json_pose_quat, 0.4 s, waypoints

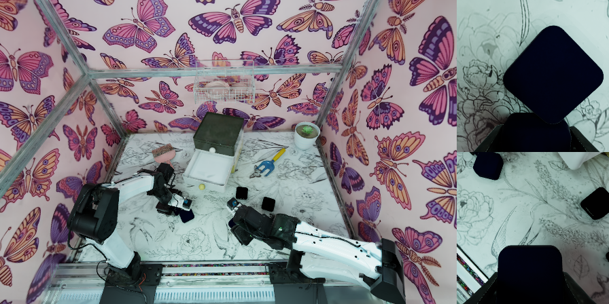R 137 -96 136, 41 39 -82, 68 -73 -1, 59. L 259 184 19, -8 -25 -97, -95 33 0, 59. Camera -126 -66 895, 63 1 -78, -1 -100 -2
{"right": {"position": [0.137, -0.096, 0.136], "rotation": [0.114, -0.889, -0.349, -0.274], "gripper": 0.059}, "left": {"position": [0.259, 0.184, 0.019], "rotation": [0.105, 0.575, -0.808, 0.078], "gripper": 0.059}}

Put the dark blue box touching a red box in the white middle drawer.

{"right": {"position": [0.189, -0.061, 0.159], "rotation": [0.084, -0.917, -0.232, -0.313], "gripper": 0.055}, "left": {"position": [0.251, 0.193, 0.067], "rotation": [0.122, 0.606, -0.785, 0.052], "gripper": 0.055}}
